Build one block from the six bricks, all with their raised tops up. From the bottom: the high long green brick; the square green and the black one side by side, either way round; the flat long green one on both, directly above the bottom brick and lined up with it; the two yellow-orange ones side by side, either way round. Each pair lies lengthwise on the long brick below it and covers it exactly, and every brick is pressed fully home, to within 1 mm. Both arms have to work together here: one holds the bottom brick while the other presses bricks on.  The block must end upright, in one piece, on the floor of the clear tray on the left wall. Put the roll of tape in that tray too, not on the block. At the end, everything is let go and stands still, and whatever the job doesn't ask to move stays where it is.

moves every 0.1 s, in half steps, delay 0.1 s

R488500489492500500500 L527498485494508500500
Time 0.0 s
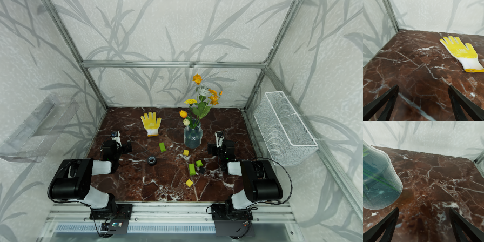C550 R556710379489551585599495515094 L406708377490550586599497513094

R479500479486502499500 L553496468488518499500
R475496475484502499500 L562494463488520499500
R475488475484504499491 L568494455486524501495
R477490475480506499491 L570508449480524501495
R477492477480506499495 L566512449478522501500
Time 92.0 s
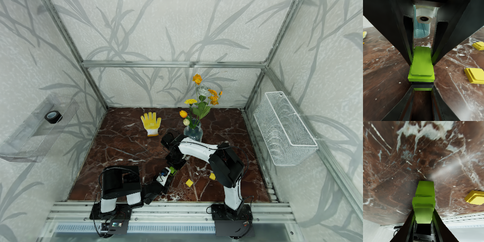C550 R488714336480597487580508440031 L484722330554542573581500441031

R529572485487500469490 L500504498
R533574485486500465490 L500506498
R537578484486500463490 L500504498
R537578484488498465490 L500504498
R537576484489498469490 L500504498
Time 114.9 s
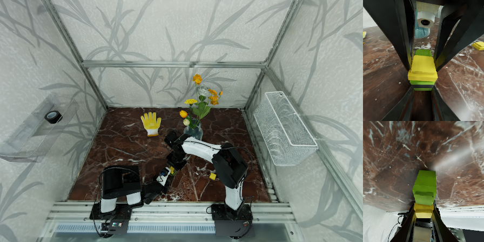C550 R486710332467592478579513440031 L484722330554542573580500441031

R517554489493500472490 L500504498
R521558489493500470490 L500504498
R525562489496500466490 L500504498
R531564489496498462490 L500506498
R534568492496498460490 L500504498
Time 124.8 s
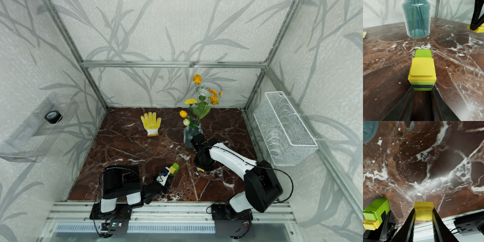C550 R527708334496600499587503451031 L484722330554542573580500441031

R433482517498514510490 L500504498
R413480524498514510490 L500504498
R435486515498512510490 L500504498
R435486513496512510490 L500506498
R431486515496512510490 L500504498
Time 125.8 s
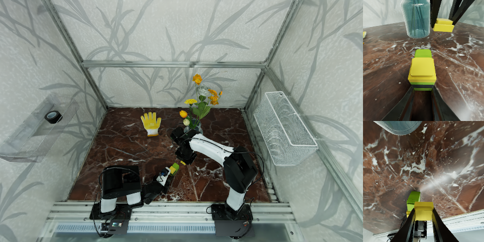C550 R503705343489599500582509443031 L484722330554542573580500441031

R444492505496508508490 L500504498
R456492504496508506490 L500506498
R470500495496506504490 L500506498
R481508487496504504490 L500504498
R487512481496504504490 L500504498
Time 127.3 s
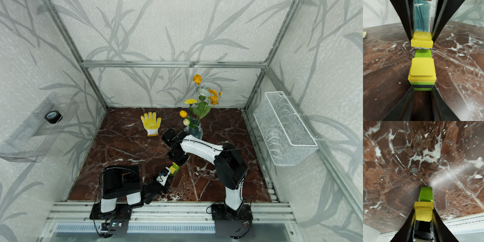C550 R493708342486599499579511439031 L484722330554542573580500441031

R496502492 L500504498
R498502496 L500506498
L500504498
L500504498
L500506498
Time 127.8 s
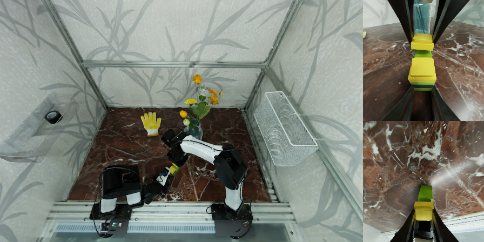C550 R492708341485599498578511439031 L484722330554542573580500441031

L500504498
R500504498 L500504498
R498510494502500502490 L500504498
R498514490 L500504498
R496510492 L500504498
R494498500504500504490 L500504498
R494492504504500504490 L500506498
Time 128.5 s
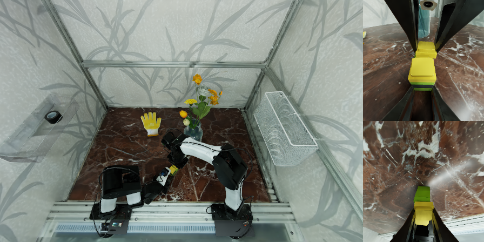C550 R492711339486599497579509439031 L484722330554542573580500441031

R494492504504500504490 L500506498
R494492504504500504490 L500504498
R494492504504500504490 L500504498
R496494504504500504490 L500504498
R496494502 L500504498
R496494504 L500506498
R496494504 L500506498
R498494502 L500504498
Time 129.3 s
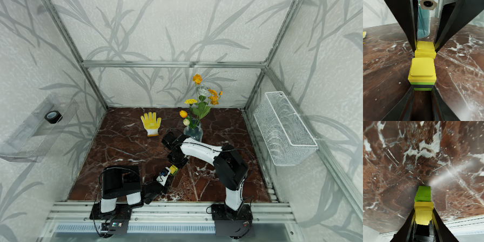C550 R492711339484599498578511439031 L484722330554542573580500441031

R502496500 L500504498
R504496498 L500504498
R504496498 L500504498
R504496498 L500504498
R504496498 L500506498
L500506498
L500504498
L500504498
L500506498
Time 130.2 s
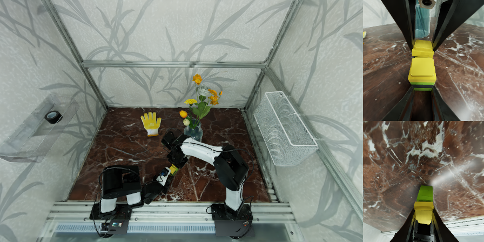C550 R491710339483599499578513439031 L484722330554542573580500441031

L500504498
L500504498
L500504498
R500504500 L500504498
R500510500498502502490 L500504498
R502510500 L500504498
R502510498 L500506498
R502510496 L500504498
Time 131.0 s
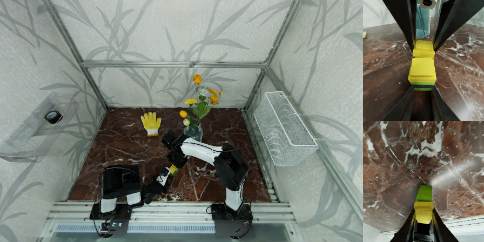C550 R491710339483599499578512439031 L484722330554542573580500441031

R502510496 L500506498
R502510496 L500506498
R502510496 L500504498
R504510496 L500504498
R502506498 L500506498
R502506498 L500504498
R502506498 L500504498
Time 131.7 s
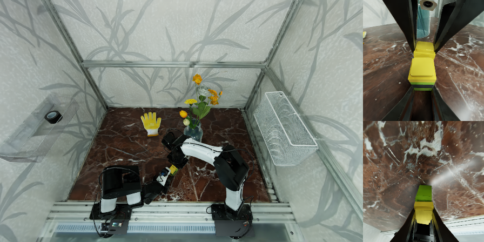C550 R492711339483599498578512439031 L484722330554542573580500441031

R502506498 L500506498
R502506498 L500504498
R502506498 L500504498
R502506500 L500506498
R502506498 L500504498
R502504498 L500504498
R502504498 L500506498
R488508497498498504490 L500504498
R474512497498496508490 L500504498
R466508498499494512490 L500506498
R458506500499494516490 L500504498
R456506500499494516490 L500504498
R452502500499494518490 L500504498
R466518494495494512490 L500506498
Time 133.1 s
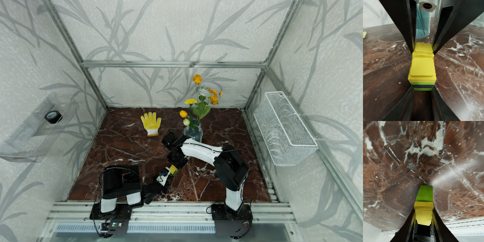C550 R491711339482598499578514439031 L484722330554542573580500441031

R478530491494496506490 L500504498
R480530489492496504490 L500504498
R491538488490496494490 L500504498
R497546484489496485490 L500504498
R503552482487498479490 L500504498
R509554480487498477490 L500504498
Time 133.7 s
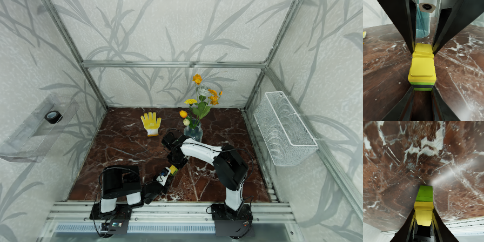C550 R491712339483599498578512439031 L484722330554542573580500441031

R513558481487498473490 L500506498
R517562479487498471490 L500504498
R521564477485500467490 L500504498
R521564477485500471490 L500504498
R525566477485500469490 L500504498
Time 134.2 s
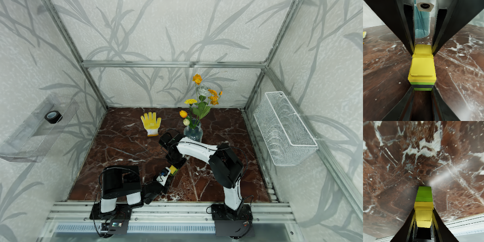C550 R491712339491599496579505439031 L484722330554542573580500441031

R527568477486500465490 L500506498
R527568477485500467490 L500504498
R527568477485500471490 L500506498
R527566477487500477490 L500504498
R525566477487500479490 L500504498
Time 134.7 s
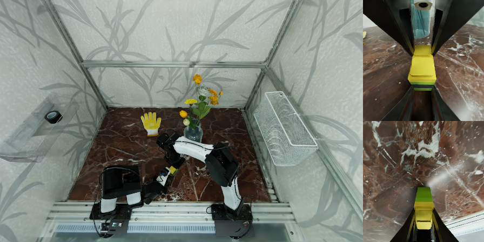C550 R491713339496600496579500439031 L484722330554542573580500441031

R525566479487500479490 L498506498
R525566479487500479490 L500504498
R525566477487500479490 L500506498
R525566479487500479490 L500504498
R525566479487500479490 L500504498
R525566477487500479490 L500506498
R515538487493500488490 L500504498
R504512496498500496490 L500504498
R500500500500500500490 L500506498
R500502500500500500515 L500506498
R500504498500500500515 L500504498
R498502498500498500511 L500504498
R496496500 L500506498
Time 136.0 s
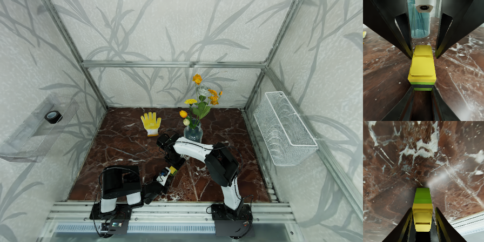C550 R492714338497600495579500439044 L484722330554542573580500441031

R496494502 L500506498
R496494502 L500506498
R496494502 L500504498
R498494502 L500506498
R509468512 L500504498500502502517
R521442523 L500506498500502502517
R527426527502498498500 L498506498500502502513
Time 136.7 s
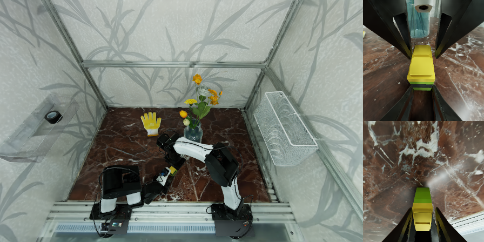C550 R492713339497600495579500439044 L485722330555542572579499439040

R555434518506490496500 L492506502
R580448502510482492500 L490506504
R593464490511476488500 L490506504
R601478488513474487500 L492502504496496504500
R598488492517472485500 L492498506494494508500
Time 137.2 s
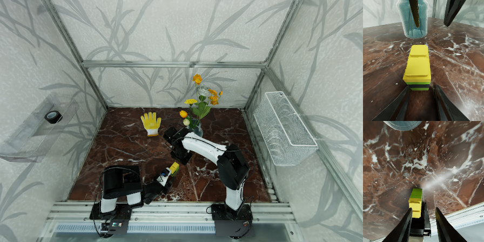C550 R502703341498600499583501444044 L485722329556542571579499438046

R594492494517472487500 L492496506492494508500
R590488500521470489500 L494494508492494508500
R590488504522470491500 L494492510492494508500
R588490504522470491500 L496488510492494508500
R588490504522468491505 L497484512492494508500
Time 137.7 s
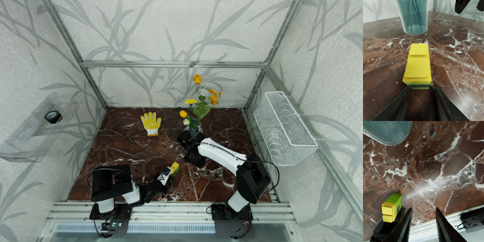C550 R521702337504600506590500457044 L485722329554549568579500438046

R582490504522468491505 L498482510492494508500
R576492503520470493500 L499480512494492504500
R556492507518476493500 L499480512498492502500
R532496511514482495500 L503474516496492502500
R513498513510488494500 L505468518492492504500
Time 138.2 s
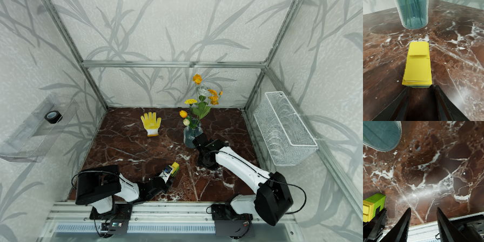C550 R536700335504598517596501471049 L484721329549558564579502438046

R505502512506494496500 L509466524488492505500
R506500510506496498500 L515462529486492507500
R506500508 L521460533486492505500
R506500508 L525458531488494503500
R506500506 L525456529490494500500
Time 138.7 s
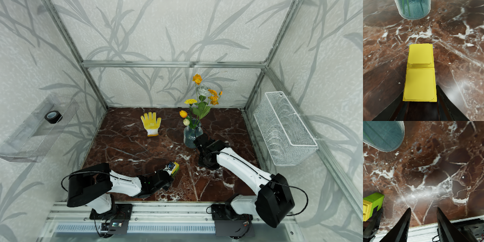C550 R536701336505598518597500474049 L485721331541572557579504439046

R504498506 L525454529494494496500
L527452531494494496500
L531448533496494494500
L534448536498494492500
L535452532505494488500
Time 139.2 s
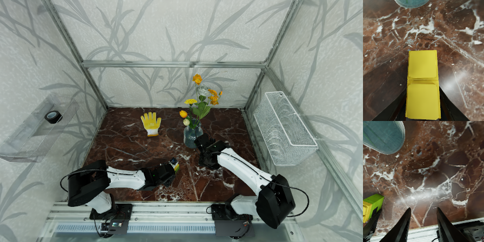C550 R537700337505598520597500475049 L485720332533582547579503439046

L531456529509494486500
L531456529513494483500
L535450534515492481500
L538448536517492479500
L540446536517492477500
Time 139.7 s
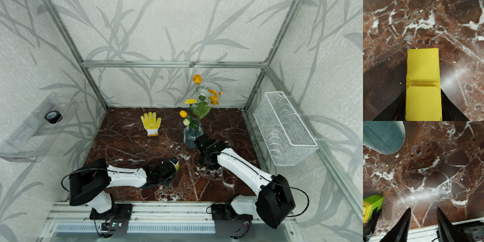C550 R537700337505598520597500475049 L484721332530585543579504438046

L537450534517492479500
L529458529515494481500
L521466523511496484500
L515474515509498488500
L512480509504498492500
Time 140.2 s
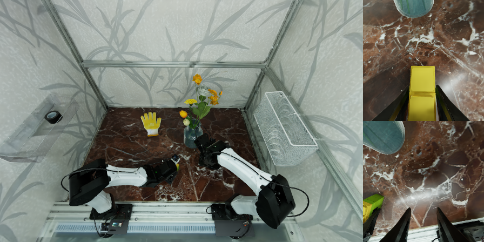C550 R537700337505598520597500475049 L488717335534580549580502441047

L506488502
L504496500
hold
L498504496
L498504496
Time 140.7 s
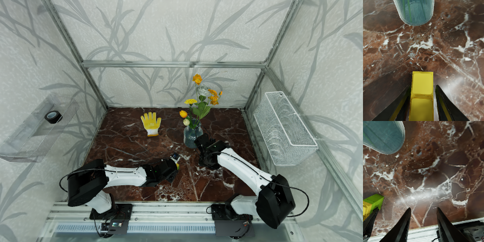C550 R537700337505598520597500475049 L489715337536578551581500442047

L498504496
L498504498
L498504496
L498504496
L498504498
L498504498
L498504498
L498504496
L498504498
L498504498500502502473
L498504498500502502473
L498504498500502502485
L498504498500502502489
L498502498500500502489
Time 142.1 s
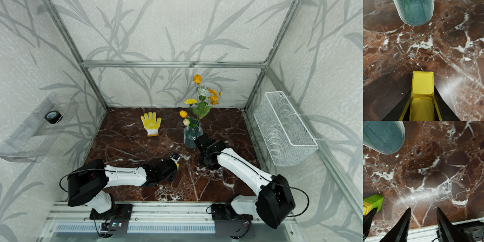C550 R537700337505598520597500475049 L489715337536578551581500442031

L498502498500500502489
L498462498
L498422500
L490380504502498500490
L486354507504494496490
L456364508504488498490
L428382509502482502490
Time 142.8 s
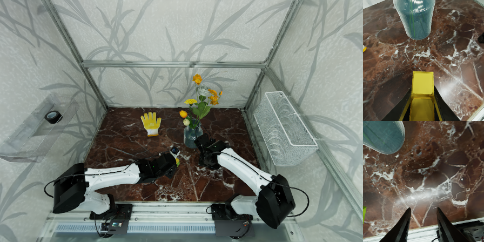C550 R537700337505598520597500474049 L489696337539576552581499442031

L399400517504472504490
L387404523506466504490
L385402525510464500490
L387400527510464500490
L387398527512462499490
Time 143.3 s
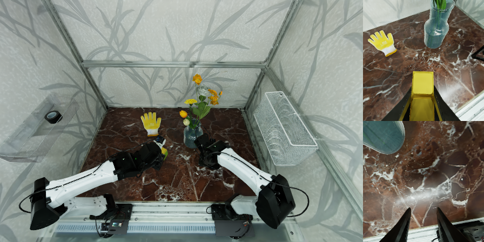C550 R537700337505598520597500474049 L472674340532573561589499455031

L389398527512462501490
L387398525512464501490
L387398523512464501490
L385398523514464501490
L389400521514466503490
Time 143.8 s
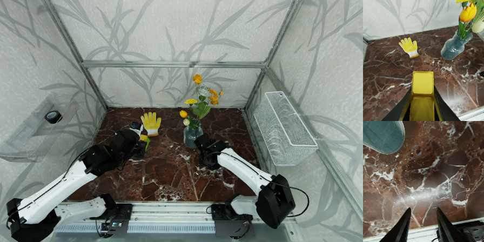C550 R537700337505598520597500474049 L452653345519567572597498477031

L389400521514468505490
L391398519514470507490
L393398519512470507490
L399402519512474507490
L405408520510476506490
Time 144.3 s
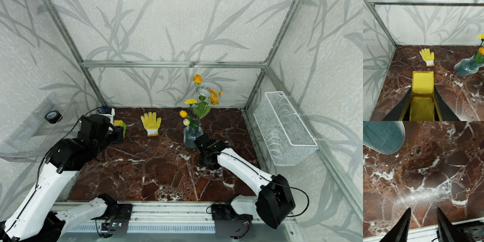C550 R537700337505598520597500474049 L427629350497558581600498504031

L409410520508478506490
L411408520510478504490
L411406522510478504490
L405418516508480504490
L399424512508480504490
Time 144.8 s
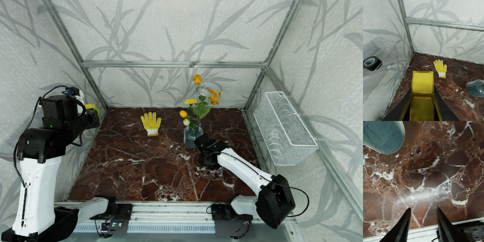C550 R537700337505598520597500475049 L405610354478551583596498527031

L408448502504484504490
L420466498502490504490
L434478497500496502490
L432486495500498502490
L430490495502498502490
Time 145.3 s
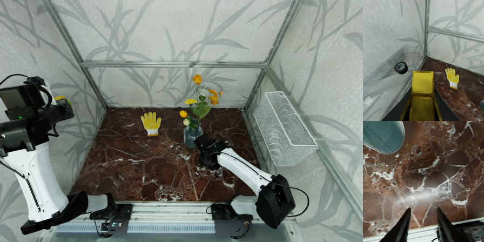C550 R537700337505598520597500475049 L386602352464550579591499542031

L434494493502500502490
L434492495504500502490
L432490497504500502490
L432490497506500504490
L432496495504502504490
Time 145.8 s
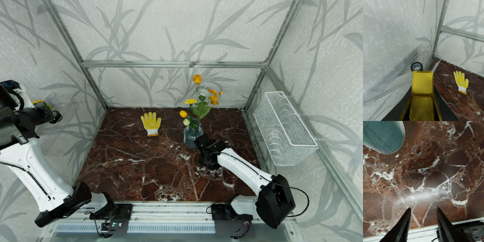C550 R537700337505598520597500475049 L368604347457552574586498552031

L432504493502502504490
L434506497500502502490
L440526497494504500490
L446542494490504496490
L460542492490504496490
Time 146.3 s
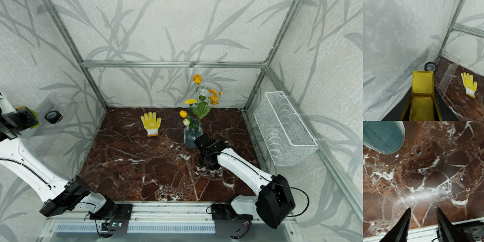C550 R537700337505598520597500475049 L355607342454555570583498556031

L474558497482506491490
L484566503477510487490
L488562503477508487490
L490560502477508485490
L494548500480506489490
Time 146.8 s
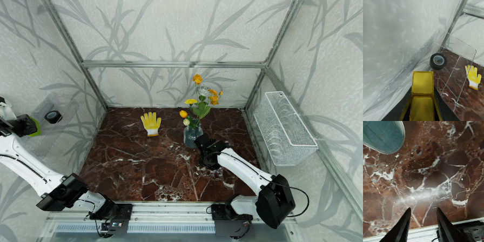C550 R537700337505598520597500475049 L351618341460566563584498554031

L496540498482504491490
L496530500486504495490
L496526500488502497490
L494524502490502498490
L494526504490502498490
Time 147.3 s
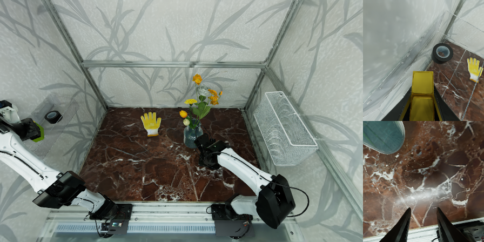C550 R537700337505598520597500475049 L351624339465574557584498554031

L494528506490504496490
L494532508490504494490
L494530508490504494490
L496524508494504496490
L496518506496504498490
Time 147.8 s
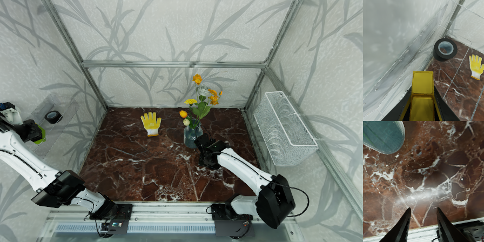C550 R537700337505598520597500475049 L351627339467578554585499553031

L496512506
L496506506
L496504506
L496504506
L496504506
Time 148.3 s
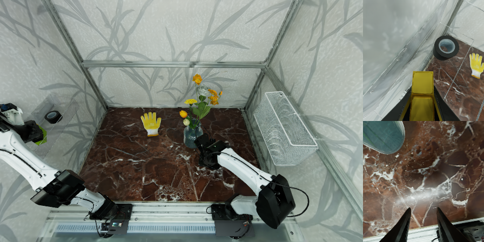C550 R537700337505598520597500475049 L351628339468579553585499552031

L496504506
L496502506
L498502506
L498502504
L498502504
